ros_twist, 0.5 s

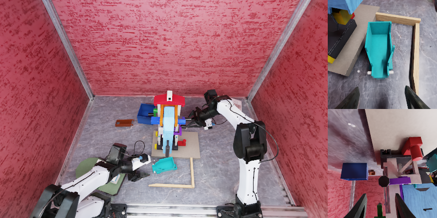R 421 -96 137, -2 72 -70, -100 0 3, 41. L 187 128 66, 19 -77 -61, -97 -24 1, 67. Camera -122 37 898, 65 1 -76, 2 -100 1

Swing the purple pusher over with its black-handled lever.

right_twist: {linear: {x: -0.003, y: 0.025, z: -0.022}, angular: {x: 0.00, y: 0.00, z: 0.00}}
right_gripper: {position: 0.042}
left_twist: {linear: {x: 0.000, y: 0.000, z: 0.000}, angular: {x: 0.00, y: 0.00, z: 0.00}}
left_gripper: {position: 0.067}
